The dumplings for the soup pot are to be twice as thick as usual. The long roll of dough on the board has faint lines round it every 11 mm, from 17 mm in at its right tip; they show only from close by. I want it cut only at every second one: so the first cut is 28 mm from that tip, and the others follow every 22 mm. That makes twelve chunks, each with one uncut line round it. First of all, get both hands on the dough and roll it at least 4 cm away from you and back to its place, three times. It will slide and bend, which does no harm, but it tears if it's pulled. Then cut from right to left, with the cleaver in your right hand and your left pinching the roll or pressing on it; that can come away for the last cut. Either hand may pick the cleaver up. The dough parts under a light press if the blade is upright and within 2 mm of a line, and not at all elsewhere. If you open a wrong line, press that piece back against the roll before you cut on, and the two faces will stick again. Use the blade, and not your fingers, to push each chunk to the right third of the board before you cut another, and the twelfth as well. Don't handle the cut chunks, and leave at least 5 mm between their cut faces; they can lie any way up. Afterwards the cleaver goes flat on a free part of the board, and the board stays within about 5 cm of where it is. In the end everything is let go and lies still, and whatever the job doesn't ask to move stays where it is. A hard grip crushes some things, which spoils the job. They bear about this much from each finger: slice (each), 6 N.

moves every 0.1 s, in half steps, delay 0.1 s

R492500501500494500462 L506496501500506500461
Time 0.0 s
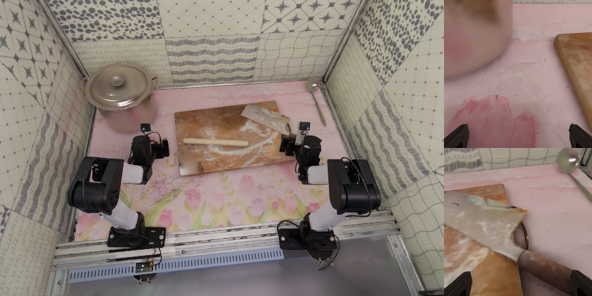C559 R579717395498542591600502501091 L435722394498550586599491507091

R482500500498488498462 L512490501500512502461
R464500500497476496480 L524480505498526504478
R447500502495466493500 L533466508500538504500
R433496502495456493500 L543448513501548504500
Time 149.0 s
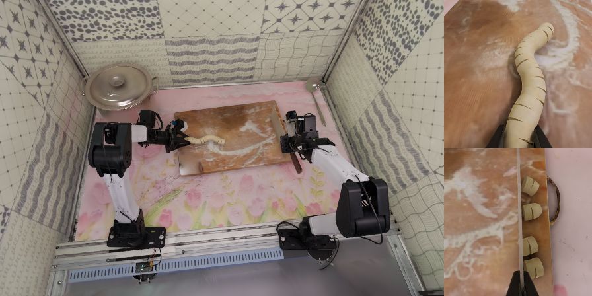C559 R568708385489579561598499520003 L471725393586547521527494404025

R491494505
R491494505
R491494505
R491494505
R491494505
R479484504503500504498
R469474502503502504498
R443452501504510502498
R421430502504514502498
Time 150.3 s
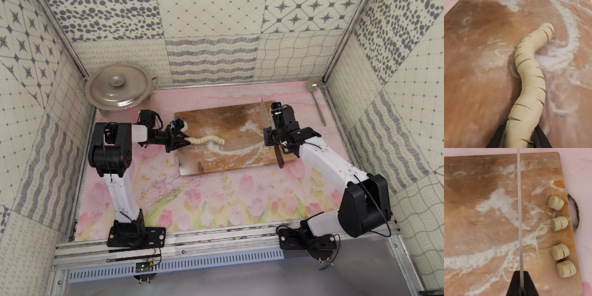C559 R546693387493577564599500511003 L471725393586547521527494404025

R437480500496542498498
R439488501499540496498
R435484506502540496498
R429484507504538499498
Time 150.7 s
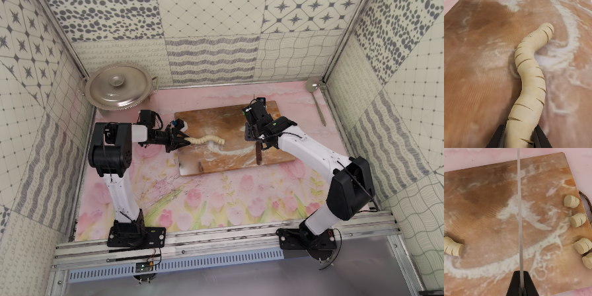C559 R533693387504579562600498496003 L471725393586547521527494404025

R455486505504530499498
R457490503504530497498
R454490500503530494498
R433488506505532493498
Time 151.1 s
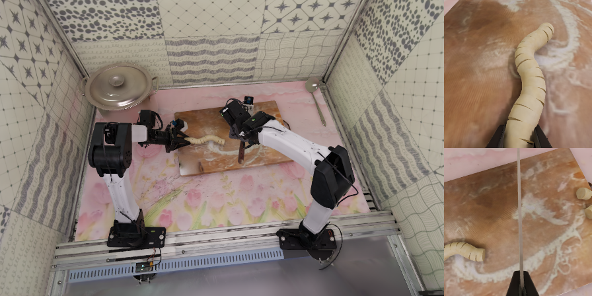C559 R523692388511579561599499483003 L471725393586547521527494404025

R419496500505530495498
R426502493503530492498
R453504490501528490498
R467508490501526488498
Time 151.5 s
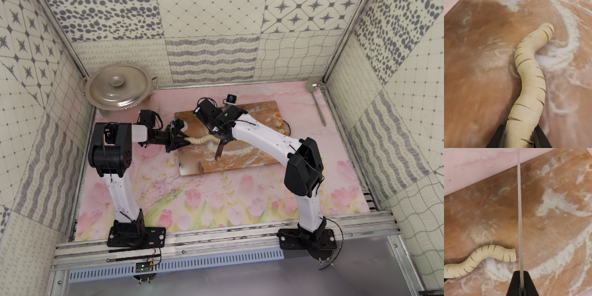C559 R505693389515579560596502473003 L471725393586547521527494404025

R477510489502524486498
R485508492504520484498
R487514490504516484498
R495516489502514484498
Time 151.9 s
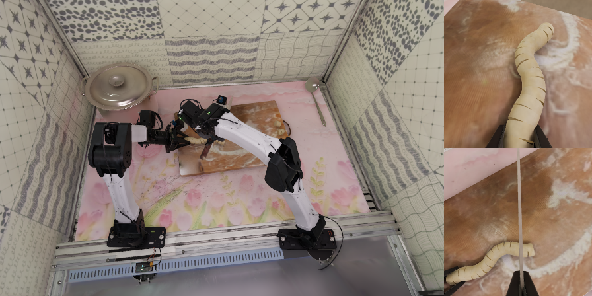C559 R498696390520579558593503464003 L471725393586547521527494404025

R499512492502512484498
R505512495504508484498
R509512495504506484498
R511512495504504484498
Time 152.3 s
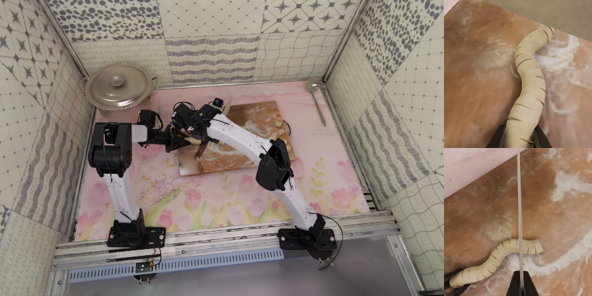C559 R496698390522579557592503460003 L471725393586547521527494404025

R509514495504502484498
R506518497504502484498
R504514497504500484498
R506516497504500482498
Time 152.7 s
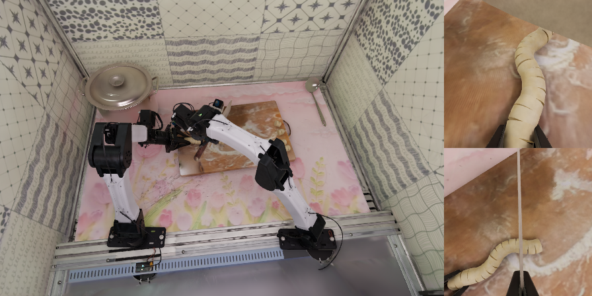C559 R496700390523579557591503459003 L471725393586547521527494404025

R507512495504500482498
R507508495504500484498
R509504495504500484498
R509500495504500486498
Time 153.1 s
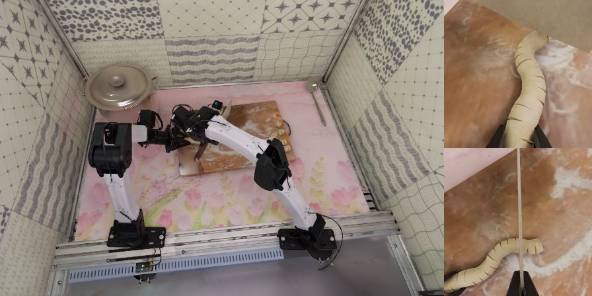C559 R496701390524579556591501459003 L471725393586547521527494404025

R508500497504500486498
R508500497504500486498
R506500497503500488498
R506496497503500490498
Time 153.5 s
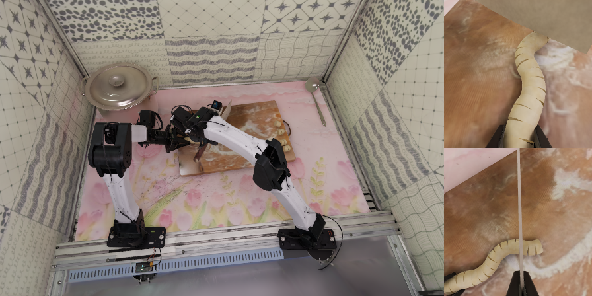C559 R496702390526578557591499459003 L471725394586547521527494404025

R506494497503500494498
R506494501
R504496500
hold
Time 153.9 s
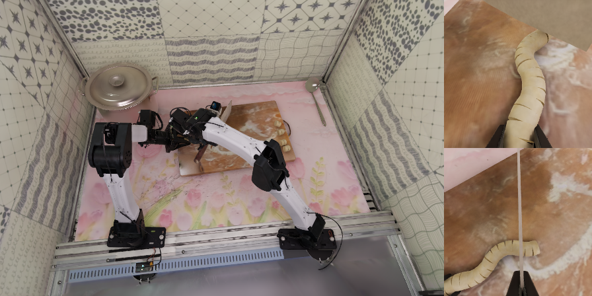C559 R496701390528576558591497459003 L471725394586547521527494404025

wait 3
R505492495
R509484489
R515474480
R518462472
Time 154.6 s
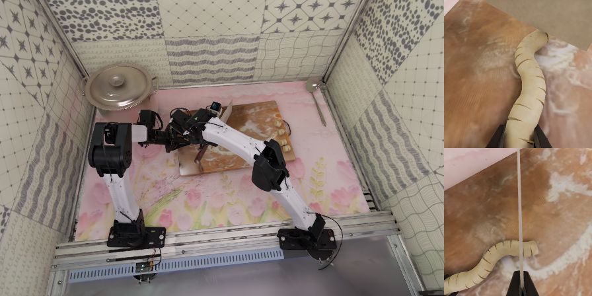C559 R497703389530576557591495459003 L471725394586547521527494404025

R513458473
R511462477
R504478486
R501492494
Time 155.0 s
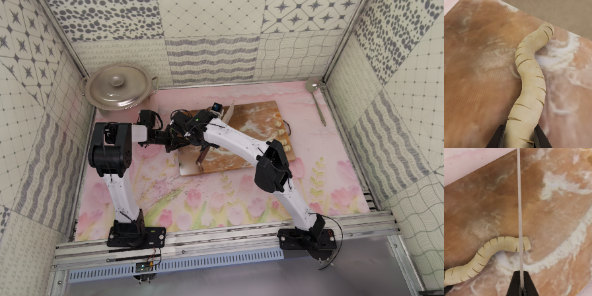C559 R498700386530576557591495459003 L471725394586547521527494404025

R496496498
R494496499
R492500501
R492502499
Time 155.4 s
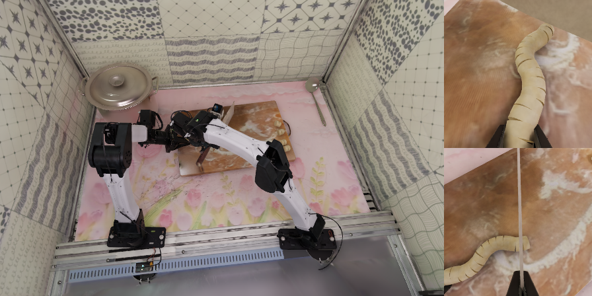C559 R498701386530576557591495459003 L471725394586547521527494404025

R492500499
R494500499
R494500497
R496500498
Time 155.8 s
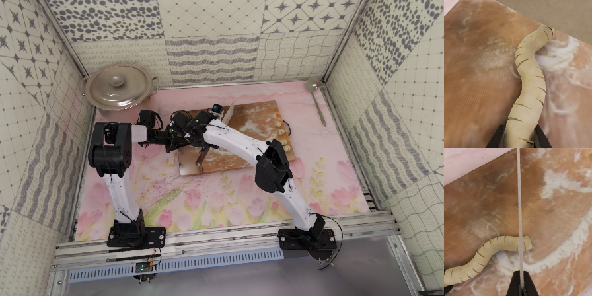C559 R498701387529576558591496459003 L471725394586547521527494404025

R496500498
R496500498
R496498498
R496496498
R498494498
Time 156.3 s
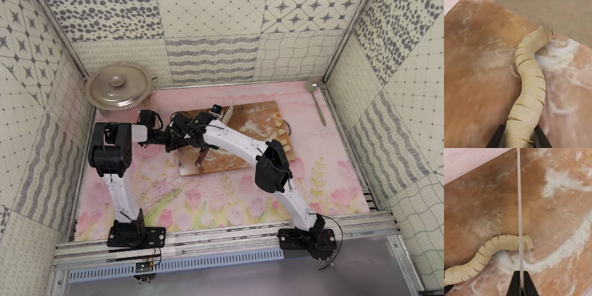C559 R497702386529576558591497459003 L471725394586547521527494404025

R500494500
R502494500
R502494500
R502494500
R502494500
R502494500
R500500500
R500504502
R500508502
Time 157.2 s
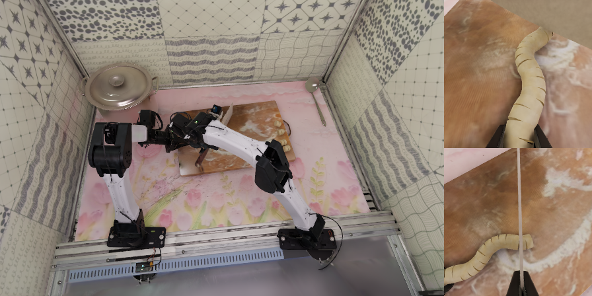C559 R497702386529576558591496459003 L471725394586547521527494404025

R500510502
R500510502
R500506502
R500504502
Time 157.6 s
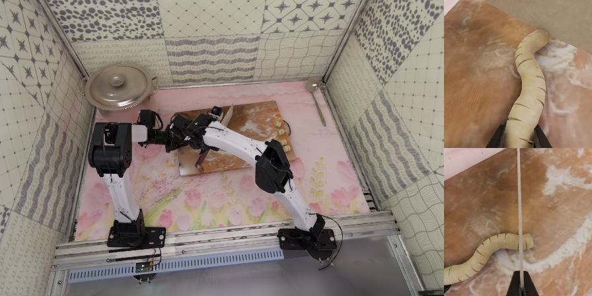C559 R497704386529576558591497459003 L471725394586547521527494404025

R500504502
R498504502
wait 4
R498506502
R498510502
R498512502
R500516500
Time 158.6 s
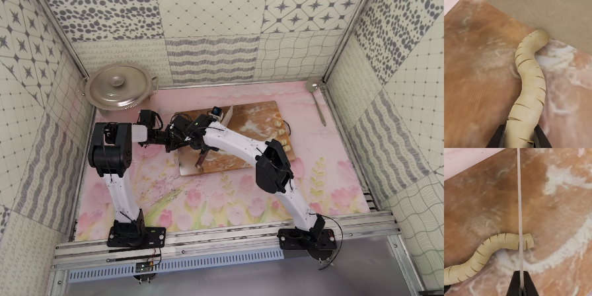C559 R497704386529576558591497459003 L471725394586547521527494404025

R500518500
R500522500
R500524498
R500528498
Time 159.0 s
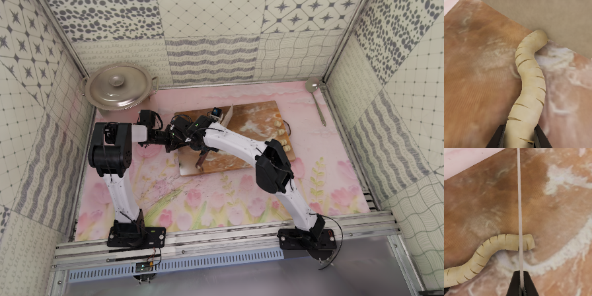C559 R498705386528575559591498459003 L471725394586547521527494404025

R500528498
R500526498
R500526498
R500524496494500497498
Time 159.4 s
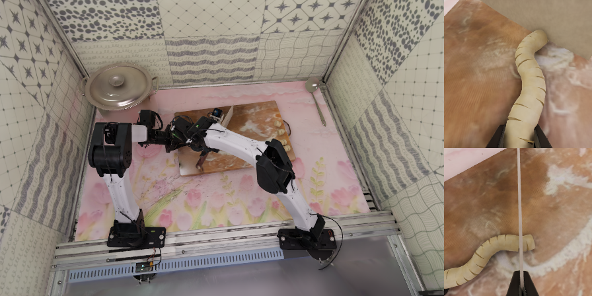C559 R498706386528575560591498459003 L471725394586547521527494404025

R500524496494500497498
R500524496494500497498
R500522496494500497498
R500522496494500497498
R500520496494500497498
R499520496
R499520496
R497518496
R496518498
R496518498
R498516498
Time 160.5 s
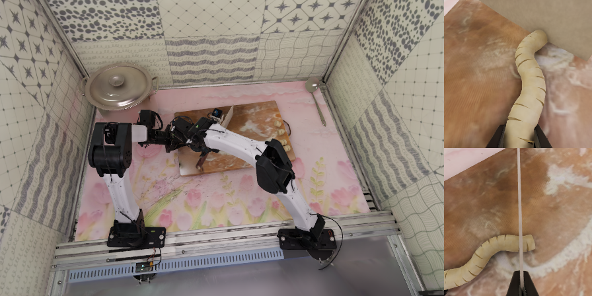C559 R498707386529575560591498459003 L471725394586547521527494404025

R496512498
R497508496
R499500496
hold
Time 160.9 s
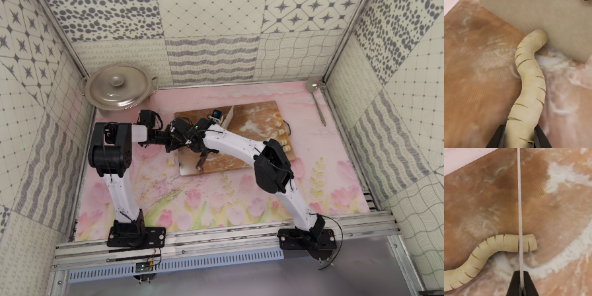C559 R498708387530575559591497459003 L471725394586547521527494404025

hold
R509498493498492502498
R522494489498484502498
R547494478498474502498
R568494468496464498498
R571492466493464489498
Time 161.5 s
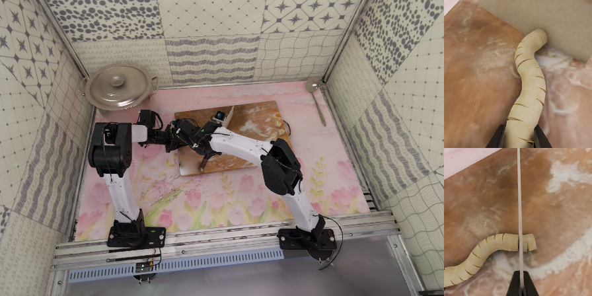C559 R502708384519576563594505465003 L471725394586547521527494404025

R580492470494468485498
R584490476498472486498
R602488472500474484498
R618488472498476480498
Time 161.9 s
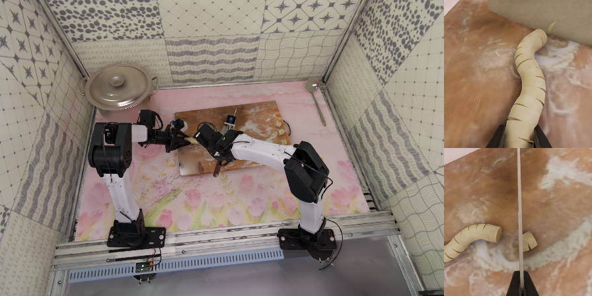C559 R511709379508577563597507478003 L471725394586547521527494404025

R622488475501478478498
R622488477500480480498
R592486485502486482498
R592486487504482482498
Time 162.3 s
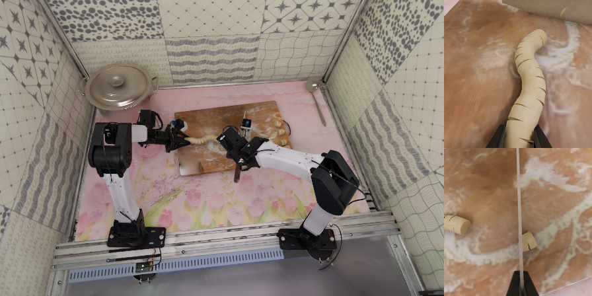C559 R526708375504578562599505488003 L471725394586547521527494404025

R594486489504480484498
R612486488506476485498
R622486491504470480498
R608486493506466483498
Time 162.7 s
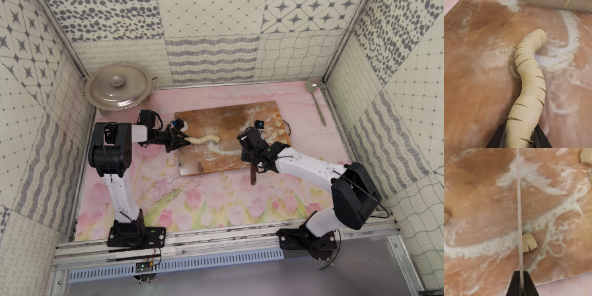C559 R538708374496578562600506498003 L471725394586547521527494404025

R587484497506466483498
R569488498508470485498
R556486503508474487498
R552486504508482487498
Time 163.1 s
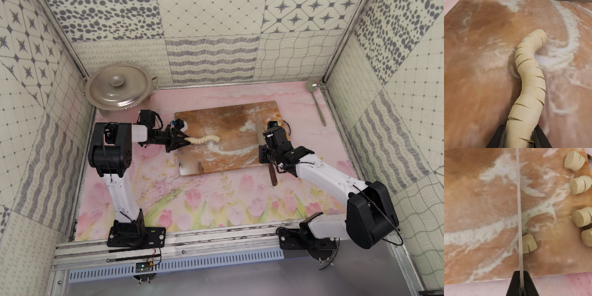C559 R549708373488579560599505513003 L471725394586547521527494404025

R550486504508486487498
R546486504508492487498
R544488503510496487498
R544488503510500487498
